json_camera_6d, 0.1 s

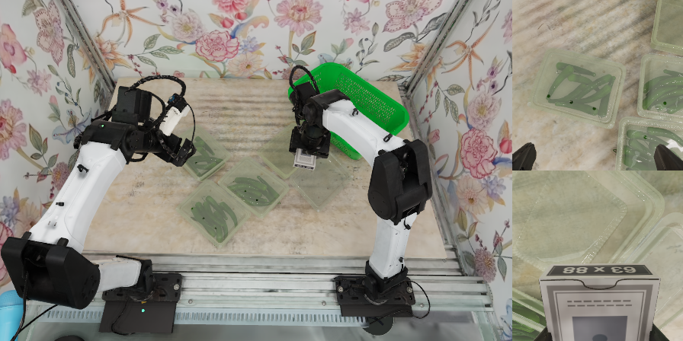R 147 -50 922, -2 39 92, 98 18 -5, 61. L -199 -71 801, 33 -3 95, 83 48 -27, 90. Camera 885, 1 -51 -86
{"right": {"position": [0.147, -0.050, 0.922], "rotation": [0.184, -0.902, 0.390, 0.983, 0.178, -0.053], "gripper": 0.061}, "left": {"position": [-0.199, -0.071, 0.801], "rotation": [0.450, -0.874, -0.183, 0.832, 0.485, -0.271], "gripper": 0.090}}

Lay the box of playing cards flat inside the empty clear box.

{"right": {"position": [0.133, -0.065, 0.943], "rotation": [0.433, -0.833, 0.346, 0.900, 0.376, -0.221], "gripper": 0.056}, "left": {"position": [-0.199, -0.071, 0.801], "rotation": [0.451, -0.874, -0.183, 0.831, 0.485, -0.272], "gripper": 0.090}}
